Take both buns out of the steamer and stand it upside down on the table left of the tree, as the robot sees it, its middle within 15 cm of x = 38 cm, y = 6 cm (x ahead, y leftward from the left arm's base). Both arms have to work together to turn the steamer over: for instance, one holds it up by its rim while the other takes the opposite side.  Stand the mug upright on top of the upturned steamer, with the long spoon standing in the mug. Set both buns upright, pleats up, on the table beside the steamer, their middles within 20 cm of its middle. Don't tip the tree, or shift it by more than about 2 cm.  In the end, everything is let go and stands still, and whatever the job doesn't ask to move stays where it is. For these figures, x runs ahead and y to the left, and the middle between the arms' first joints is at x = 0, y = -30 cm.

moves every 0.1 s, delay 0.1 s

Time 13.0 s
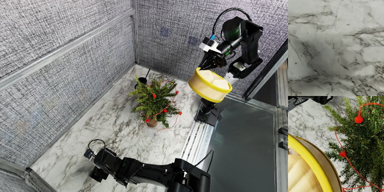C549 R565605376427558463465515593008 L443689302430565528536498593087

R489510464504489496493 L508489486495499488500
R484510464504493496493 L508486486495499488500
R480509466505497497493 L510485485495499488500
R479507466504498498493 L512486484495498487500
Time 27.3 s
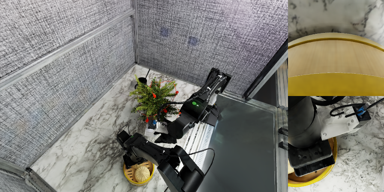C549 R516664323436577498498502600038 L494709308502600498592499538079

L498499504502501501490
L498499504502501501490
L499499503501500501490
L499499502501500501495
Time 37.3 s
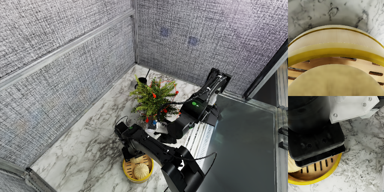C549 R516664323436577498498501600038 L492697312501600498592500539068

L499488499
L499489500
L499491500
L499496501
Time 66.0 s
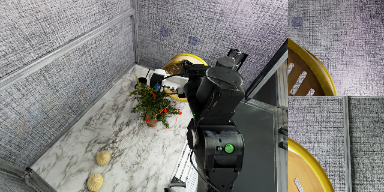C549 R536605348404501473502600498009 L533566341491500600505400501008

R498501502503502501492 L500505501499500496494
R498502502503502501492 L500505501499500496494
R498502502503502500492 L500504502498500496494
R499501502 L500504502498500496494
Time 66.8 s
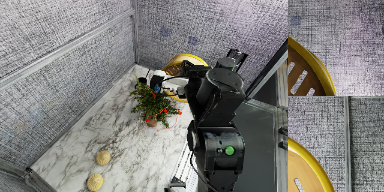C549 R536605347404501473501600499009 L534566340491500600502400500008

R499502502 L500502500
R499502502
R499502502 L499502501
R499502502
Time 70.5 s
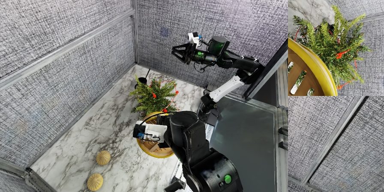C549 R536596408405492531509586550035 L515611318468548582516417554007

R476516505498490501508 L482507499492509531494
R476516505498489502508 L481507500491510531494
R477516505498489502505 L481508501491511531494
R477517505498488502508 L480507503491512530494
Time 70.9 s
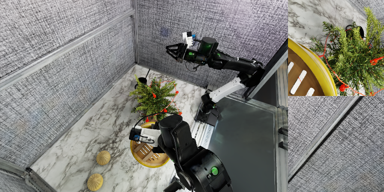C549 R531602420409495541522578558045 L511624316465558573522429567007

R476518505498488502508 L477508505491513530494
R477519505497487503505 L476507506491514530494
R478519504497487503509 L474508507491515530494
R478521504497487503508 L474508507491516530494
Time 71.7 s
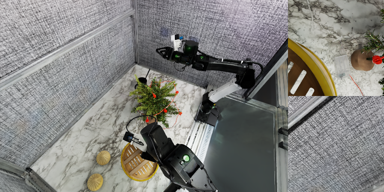C549 R523619442415502553544559567066 L502650314465575556536455582007

R480528499497485502508 L469513506490518527494
R481531497497485502508 L468513505490518527494
R481531496497485502505 L468512505490518526494
R482533493497484502508 L467513503490518526494
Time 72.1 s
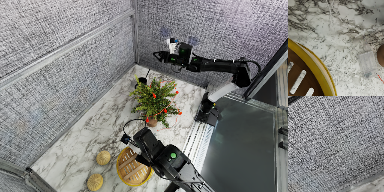C549 R521630451417507556552548571075 L498663312467581548544468584007

R483534491497484502508 L466515502490518525494
R483534488497484502500 L466516502490519525494
R484536485497484502509 L467515502491518524494
R484537483497484502508 L467516503492518524494
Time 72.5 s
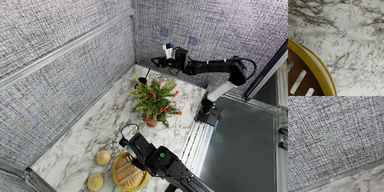C549 R520644457418512556557535575085 L495676309468586540550480584007

R486536482496484503500 L467516504493518523494
R486536479496484502500 L469515505495517523494
R487536477496484502500 L469512507497516523494
R487535475496484503500 L470510508498515522494
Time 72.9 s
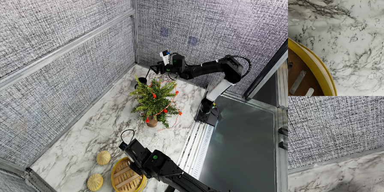C549 R520658459419518556559521578091 L492690306469589534555488583007

R489537473495484502500 L471507510499514522494
R490537471495484502500 L472505511500513521494
R490535470495485502500 L473503512501513521494
R490534467495485502500 L473501513502512520494
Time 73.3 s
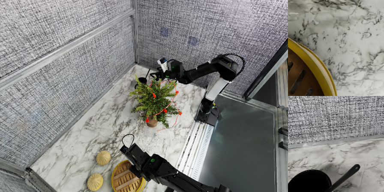C549 R520673458420525555558507581091 L492699306468589532557491581007

R490532465494485503500 L474498512502512519494
R489527464493486504500 L478499511501512517494
R488520465492487506500 L482499510500512515494
R489514467491488507500 L485498509500512513494
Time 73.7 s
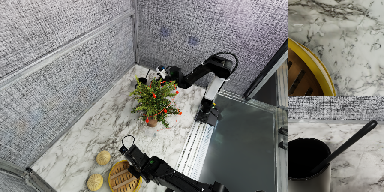C549 R521685455421531553554494584091 L488703306462587533558494581007

R490510470490489508500 L488497508499512512494
R491509470488489509500 L490497507499512511494
R491509471487490509500 L491497506499512510494
R491509470486490509500 L492498506499512510494
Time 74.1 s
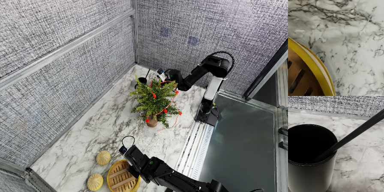C549 R521689454421531552551488585091 L487704307460585534558495581007

R490508470486490509500 L493498506499512509494
R490508470486490509500 L493498506499512509494
R491509470485491509500 L494498506499511508494
R491507472485491510500 L494498506499511508494
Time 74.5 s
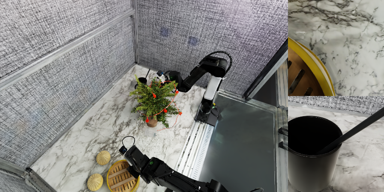C549 R522692452421532552549484585091 L486704307459585534559496581007

R491504473484491510500 L494498506499511508494
R491501474484492511500 L494498506499511508494
R491500474483492511500 L494498506499511508494
R491500474483492511500 L494498506499511508494
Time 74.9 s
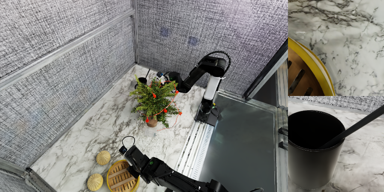C549 R522693452421533552549482585091 L486704307459585534559496581007

R491500473483491512500 L494498506499511508516
R491499476483492511500 L494498506499511508516
R491497480484493511500 L494498506499511509513
R491496485486495510500 L494499503497510508500
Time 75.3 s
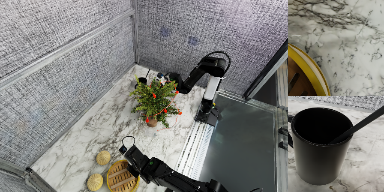C549 R522694449419533549547486587091 L486704308459584536560494580022

R493496488488496508500 L495499501496509507500
R495498491490498506500 L497499499495508505500
R498499494492499504500 L498499499496507505500
R499499497494500503500 L498499499496506504500
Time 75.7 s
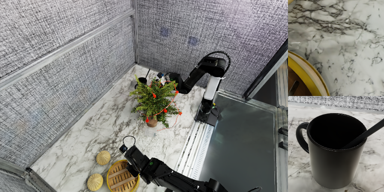C549 R520694446416532543544495590091 L485704309458582538563497578022

R500499500497501502500 L499499499497505503500
L499498499498503502500
R501500502 L499498500499502501500
hold
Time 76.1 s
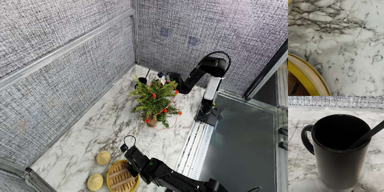C549 R519693445415532541544500590091 L485704309458582538566500575022

R501500502
R501500502
hold
hold
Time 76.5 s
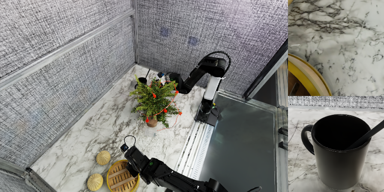C549 R519693445415532541544500590091 L485704309458582538567500575022

hold
hold
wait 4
L499498501
L499499501
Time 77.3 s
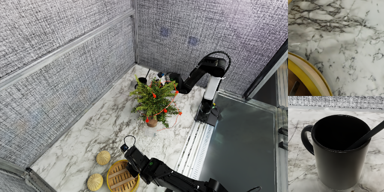C549 R519693445415532542544500590091 L485704308458583537566500575022

L499499501
L499499501
L499499501
L499499501
hold
L499499501
hold
R492505506 L499486499
R483510513 L500473497
R475514518 L501459496
R469513519499500500500 L503453496
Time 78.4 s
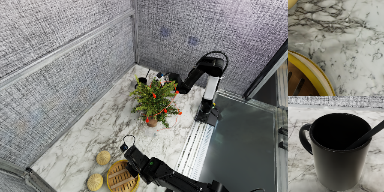C549 R517696446415533542544499590091 L485700308457582537566500575022

R472507518 L507462494
R475505515 L506468487497499496500
R477507514 L503470481497498495500
R478509513 L499466478498497495500
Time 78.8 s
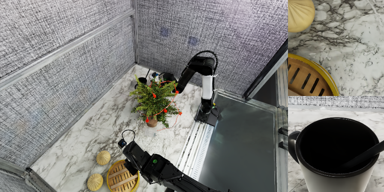C549 R509699451416533542545499589091 L483685306454581537564501577022

R483507510 L501476485499500496500
R485506509 L499479484500500495510
R485506509 L495482481501499493510
R482508511 L488476476502496493506
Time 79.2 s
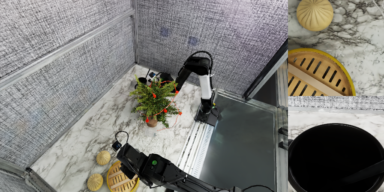C549 R505700454415532543545499589091 L481676300454582534559499581029

R485508509 L492480485502499495500
R487509507 L494480486502500495508
R488509506 L493480484503500494508
R487510507 L487474478503497494505
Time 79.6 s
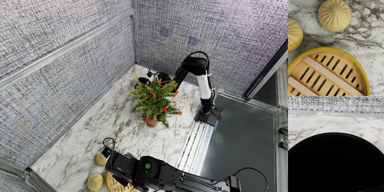C549 R501701456415531543545499589091 L475669292455583532552495585037

R489509506 L492480486503499496500
R491510505 L494480488503500495508
R492511505 L494480486504499494508
R491511505 L487474479504497494500
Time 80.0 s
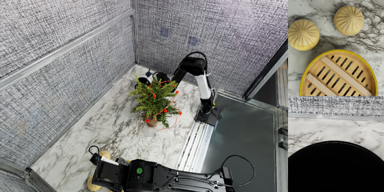C549 R498701457415530543545499589091 L470661285456584531545491589045

R492511504 L492481486503499496500
R495511503 L494482488504499495508
R497511502 L494481487504499494508
R497512502498500498500 L492481486504498495500
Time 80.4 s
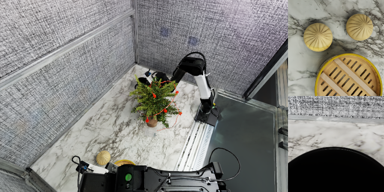C549 R497701458415530543545499589091 L465653278456585530539488591053

R497511502498500498460 L492483487504498495500
R497511502498500498460 L496485490504499494500
R498509502498500498460 L498489495504500495500
R499509501498500498460 L502495500503502497500
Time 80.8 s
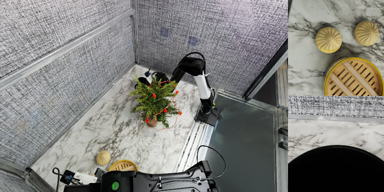C549 R496702458414530543544500590080 L460646271457585529533485593055

R500500501498500498460 L506501505503503497500
R501490500498500497490 L505501506502503498500
R503476503498500498490 L503500505502503499500
R506462506 L502500504502503499500
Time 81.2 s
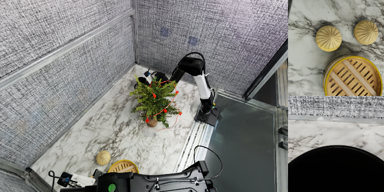C549 R496702458415531542545500590080 L461646271459586530532483593055

R506461507 L501500504502502499500
R505449512501500503490 L500500503
R502436516503498507490
R501426518504498509490
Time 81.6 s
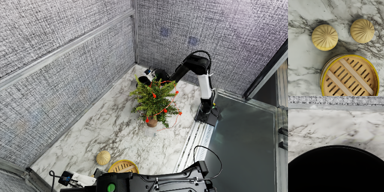C549 R500701461419542542546501589080 L461646272460586532534481592055

R496428514506497512490
R493420510507497513490
R492416506507495513490
R492424504507495513490
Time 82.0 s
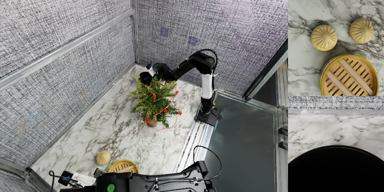C549 R503694465421545542548502588080 L461646272460586532534481592055

R492418505508495514490
R493429505509497514490
R494424501508496513490
R493429499509496513490
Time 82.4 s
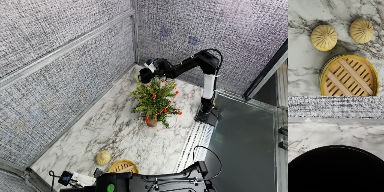C549 R503686466420545540546503589080 L461646272460586532534481592055

R493417498509496514490
R492421499510497515490
R492428500510497515490
R493424499510496514490
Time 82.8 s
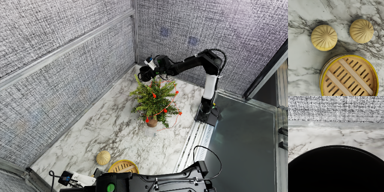C549 R503679466419545539545503589080 L461646272460586532534481592055

R494417494509496513490
R494418494509496514490
R494422495510497516490
R494422493510496515490
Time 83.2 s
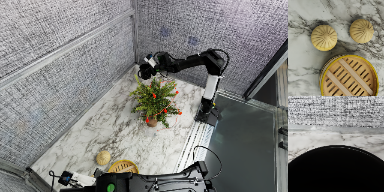C549 R503673466419545538544503590080 L461646272460586532534481592055

R494424490509496514490
R494427492509496514490
R495429493510496515490
R494429492510496515490
